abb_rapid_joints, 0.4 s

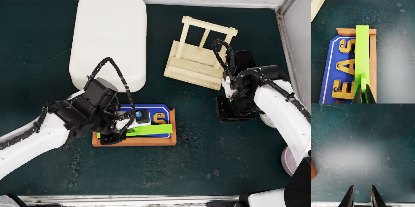R joints 9 90 66 -66 0 8, 264 -263 106, 0 0 -100, 1 -100 0, 26. L joints -40 90 52 -23 26 41, 232 19 97, 7 -62 -78, -100 -5 -5, 7. Camera -5 5 860, 38 -7 -92, -3 -100 7
T_ROB_R: MoveAbsJ [9.0,89.6,65.5,-66.0,-0.3,8.1], vmax, fine, tool0;
T_ROB_R: g_MoveTo 26.0;
T_ROB_L: MoveAbsJ [-39.9,89.6,52.2,-22.9,25.6,41.4], vmax, fine, tool0;
T_ROB_L: g_MoveTo 6.7;

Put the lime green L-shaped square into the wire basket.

T_ROB_R: g_MoveTo 25.5;
T_ROB_L: MoveAbsJ [-39.9,83.3,55.5,-29.1,23.8,37.9], vmax, fine, tool0;
T_ROB_L: g_MoveTo 0.0;
